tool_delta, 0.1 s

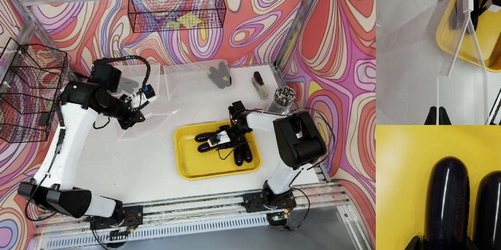R 108 845 387, -61 78 -12, -41 -19 89, 43. L -176 586 370, 41 88 24, 52 -1 -86, 1. Camera 865, -2 86 50, 100 3 0

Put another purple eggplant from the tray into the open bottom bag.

R500500500500500500498 L500501500500500500499
